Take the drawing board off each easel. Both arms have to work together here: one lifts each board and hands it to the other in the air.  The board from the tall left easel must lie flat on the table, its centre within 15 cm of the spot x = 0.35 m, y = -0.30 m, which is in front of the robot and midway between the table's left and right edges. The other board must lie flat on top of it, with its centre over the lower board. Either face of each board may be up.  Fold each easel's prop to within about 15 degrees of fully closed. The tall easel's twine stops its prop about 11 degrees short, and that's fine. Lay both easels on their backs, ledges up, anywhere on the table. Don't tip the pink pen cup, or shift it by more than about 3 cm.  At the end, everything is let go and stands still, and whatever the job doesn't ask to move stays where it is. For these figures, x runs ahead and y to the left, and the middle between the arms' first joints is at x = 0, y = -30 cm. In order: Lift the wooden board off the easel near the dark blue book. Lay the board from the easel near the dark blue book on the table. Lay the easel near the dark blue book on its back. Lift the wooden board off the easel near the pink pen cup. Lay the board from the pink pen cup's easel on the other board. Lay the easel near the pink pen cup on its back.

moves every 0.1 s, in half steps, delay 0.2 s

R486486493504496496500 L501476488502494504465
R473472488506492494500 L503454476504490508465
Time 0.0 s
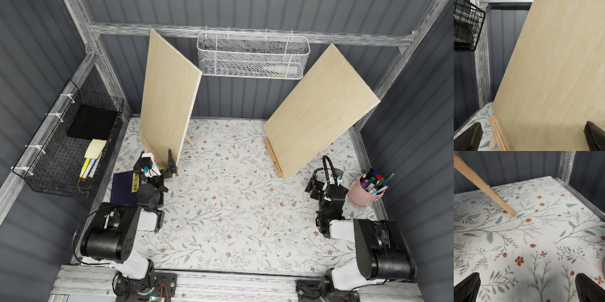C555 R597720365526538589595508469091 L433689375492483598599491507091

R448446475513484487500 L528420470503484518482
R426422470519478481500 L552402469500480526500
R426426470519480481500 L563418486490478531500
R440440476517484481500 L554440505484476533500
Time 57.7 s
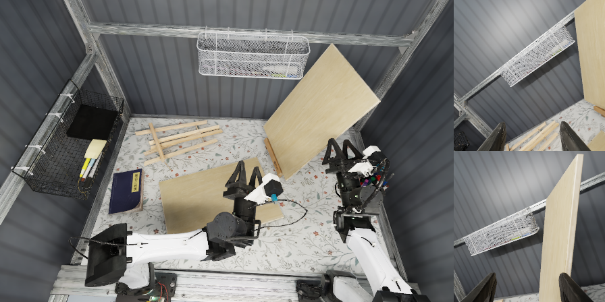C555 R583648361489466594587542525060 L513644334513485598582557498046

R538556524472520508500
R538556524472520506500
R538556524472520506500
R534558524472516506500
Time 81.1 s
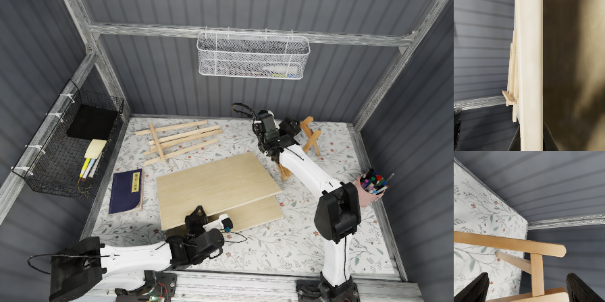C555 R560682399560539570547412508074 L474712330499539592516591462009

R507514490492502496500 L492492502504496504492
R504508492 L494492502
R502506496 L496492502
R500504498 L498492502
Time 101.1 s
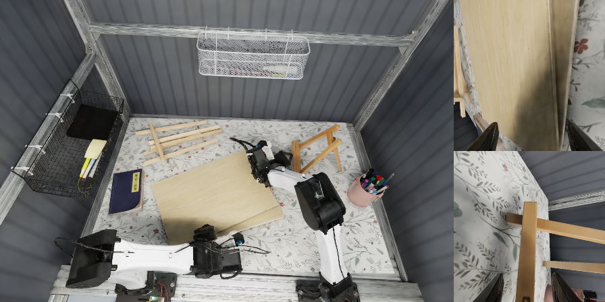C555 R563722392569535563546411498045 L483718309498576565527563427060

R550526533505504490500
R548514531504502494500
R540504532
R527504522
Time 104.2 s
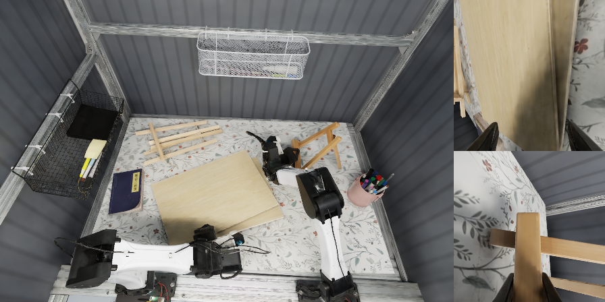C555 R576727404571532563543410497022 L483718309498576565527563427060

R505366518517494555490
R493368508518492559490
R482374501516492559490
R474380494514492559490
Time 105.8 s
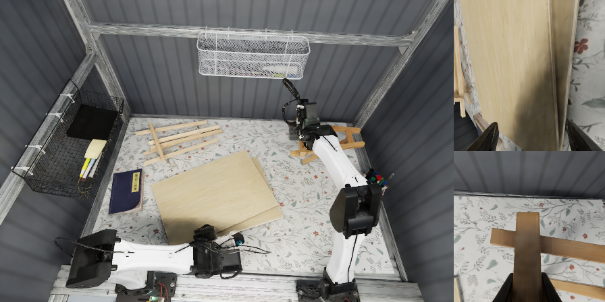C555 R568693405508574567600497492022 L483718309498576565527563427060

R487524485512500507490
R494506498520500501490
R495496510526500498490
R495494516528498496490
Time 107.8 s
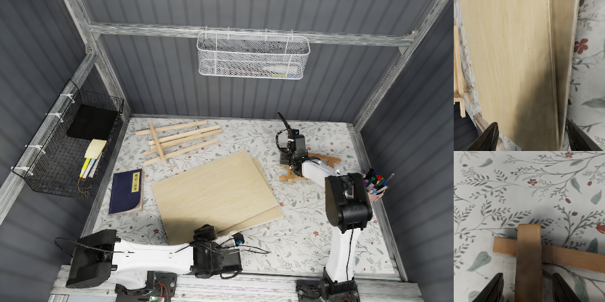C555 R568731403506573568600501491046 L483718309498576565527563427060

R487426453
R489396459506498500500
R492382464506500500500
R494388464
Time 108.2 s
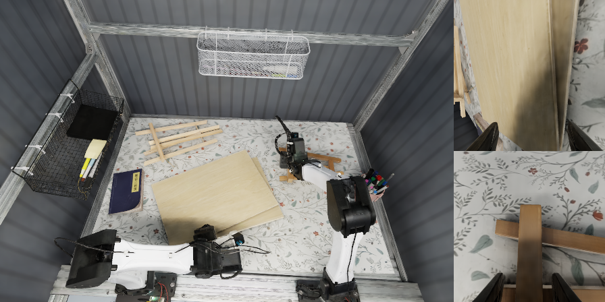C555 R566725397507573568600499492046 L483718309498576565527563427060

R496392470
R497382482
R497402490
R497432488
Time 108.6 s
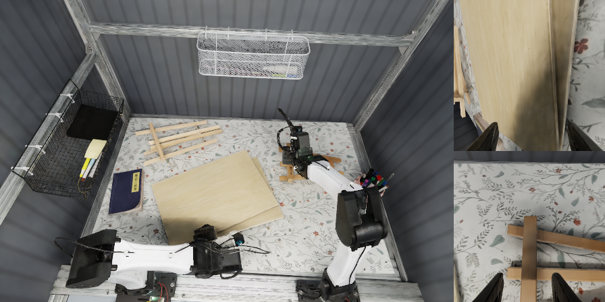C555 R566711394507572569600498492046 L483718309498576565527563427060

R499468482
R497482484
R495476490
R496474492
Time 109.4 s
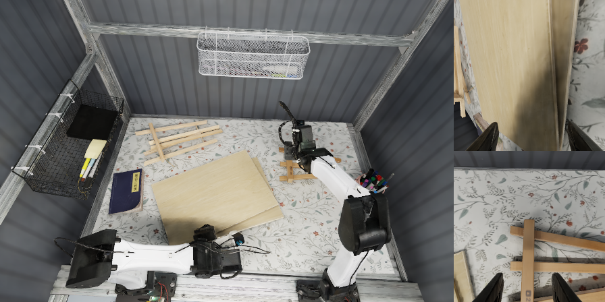C555 R566704393507573568600498492046 L483718309498576565527563427060

hold
R498504502
R500504502
R500504502
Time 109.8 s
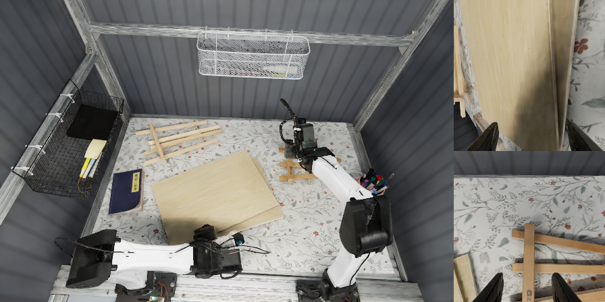C555 R566702393507572569600499492046 L483718309498576565527563427060

R500504502
hold
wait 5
R500504500
R500506498
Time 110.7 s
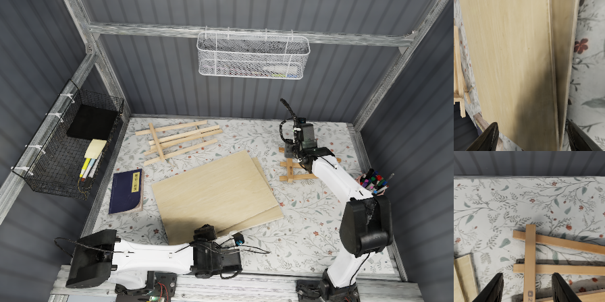C555 R565701393506572570600499492046 L483718309498576565527563427060

R500506498
R502506498
R502506498
R500506498
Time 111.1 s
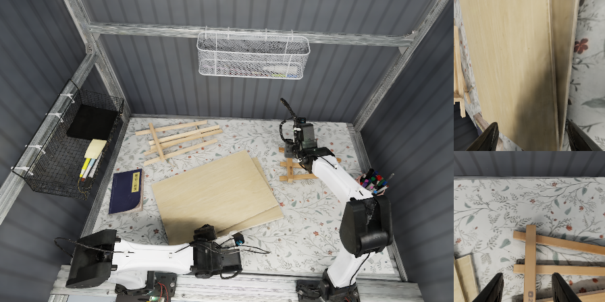C555 R565701393506571570600499492046 L483718309498576565527563427060

R500506498
R500506498
R502506498
R500504498
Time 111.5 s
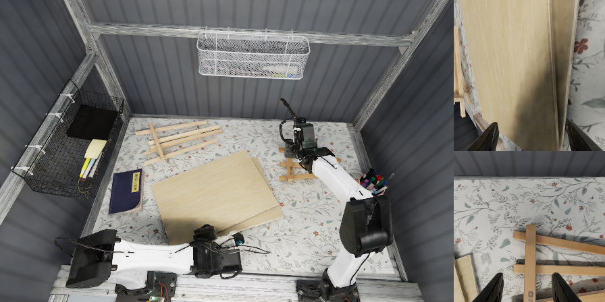C555 R565701393506571570600499492046 L483718309498576565527563427060

R500504498
hold
hold
hold
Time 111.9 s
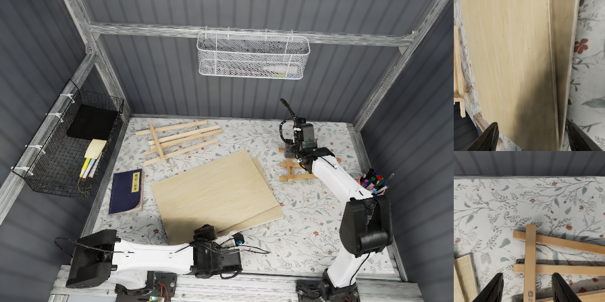C555 R565702393506572570600499492046 L483718309498576565527563427060

done
